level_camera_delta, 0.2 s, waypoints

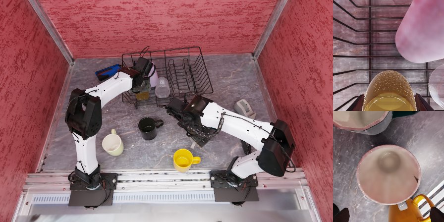R 104 755 322, 12 99 12, 66 1 -75, 94. L -149 791 598, -6 87 48, 99 0 12, 60. Camera 889, -2 87 50, 100 2 0

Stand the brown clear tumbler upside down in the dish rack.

R500500500500500500501 L501501501501499499460
